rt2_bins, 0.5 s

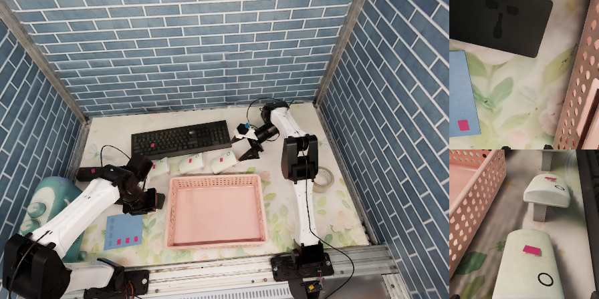R 427 -136 101, -20 84 -50, 97 23 -1, 87. L 203 191 108, 1 -11 -99, 7 -99 11, 23. Camera -119 -46 904, 57 -4 -82, -9 -100 -1

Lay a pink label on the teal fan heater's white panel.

0 128 128 127 128 129 128 11 105 153 121 138 130 129 189
